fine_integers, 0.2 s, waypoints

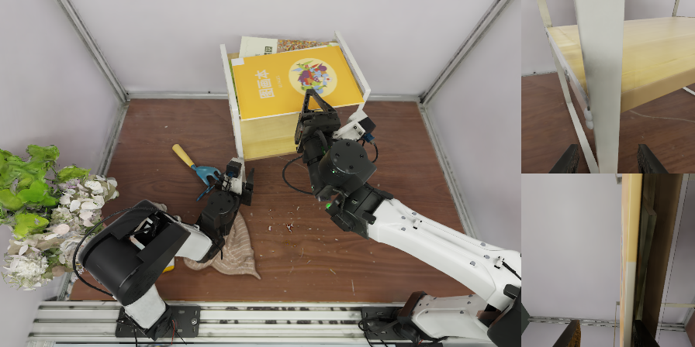R 396 -41 359, 99 12 9, 9 2 -100, 42. L 380 103 100, 95 -28 -16, -29 -96 -4, 46. Camera 9 58 769, 47 0 -88, 1 -100 1
39620,-4092,35936,-11854,10617,-11508,4201,38003,10348,10009,22441,-3643,19267,4597

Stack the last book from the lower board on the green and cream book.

39650,-4113,34230,-12326,10713,-11564,8219,37821,10295,9869,22252,-3219,19075,4560
